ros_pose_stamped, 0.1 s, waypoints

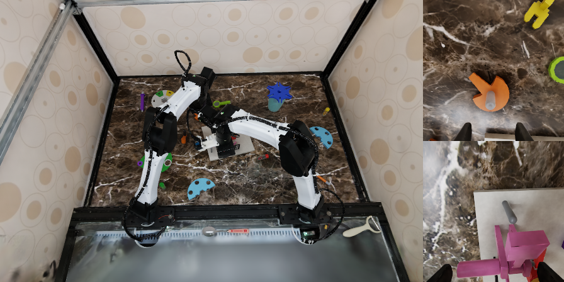R 268 8 83, 8 2 -100, 97 22 8, 85. L 471 106 74, 26 7 -96, 28 -96 1, 42. Camera -150 43 923, 47 1 -88, -2 -100 -2
right_pose: {position: {x: 0.2683, y: 0.0084, z: 0.0832}, orientation: {x: 0.623, y: 0.781, z: 0.032, w: 0.025}}
right_gripper: {position: 0.0850}
left_pose: {position: {x: 0.4712, y: 0.1057, z: 0.0744}, orientation: {x: -0.981, y: -0.143, z: -0.132, w: 0.015}}
left_gripper: {position: 0.0424}

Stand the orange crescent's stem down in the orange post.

right_pose: {position: {x: 0.2683, y: 0.0083, z: 0.0835}, orientation: {x: 0.623, y: 0.781, z: 0.039, w: 0.025}}
right_gripper: {position: 0.0855}
left_pose: {position: {x: 0.4778, y: 0.1090, z: 0.0507}, orientation: {x: -0.982, y: -0.143, z: -0.125, w: 0.019}}
left_gripper: {position: 0.0427}
